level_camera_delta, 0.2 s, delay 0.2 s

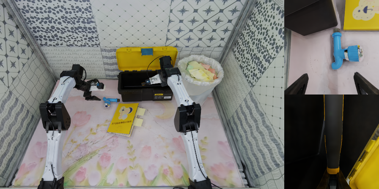R 131 760 750, -1 77 63, -27 -61 74, 11. L -265 807 666, 61 77 19, -9 31 -95, 77. Camera 884, 0 78 63, 100 0 0

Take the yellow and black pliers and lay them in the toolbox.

R509539514498499503489 L498518495493499501501
